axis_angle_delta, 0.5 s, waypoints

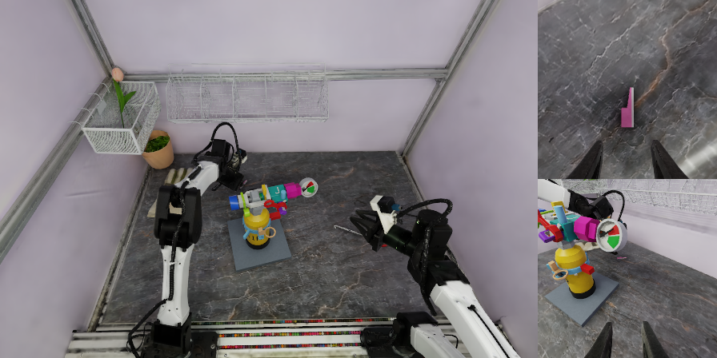R 271 -188 241, 69 68 -24, 70 -71 0, 28. L 548 180 60, 42 -26 -87, -54 -84 -1, 42. Camera -110 67 878, 63 -2 -77, -2 -100 0

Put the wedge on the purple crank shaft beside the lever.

right position: 0.0 -0.1 -0.1; rotation: -0.24 0.70 -0.67 0.5; gripper: 2.8
left position: 1.4 -0.7 -4.2; rotation: -0.73 0.68 0.00 0.7
